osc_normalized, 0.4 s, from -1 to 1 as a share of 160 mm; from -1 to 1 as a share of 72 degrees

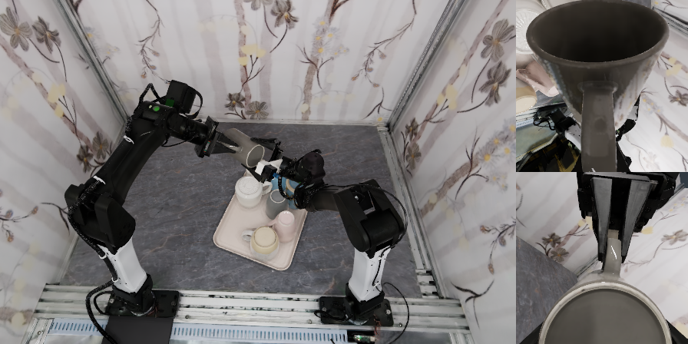R 378 8 257, 31 93 18, 55 -33 77, 78. L 360 57 306, 7 -82 -56, 61 -41 67, 14. Camera -142 -36 921, 56 2 -83, 4 -100 0

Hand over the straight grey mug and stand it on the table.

[-0.041, -0.173, -0.165, -0.036, 0.080, 0.012, -0.91, 0.081, 0.173, 0.048, 0.021, -0.068, -0.022, 1.00]
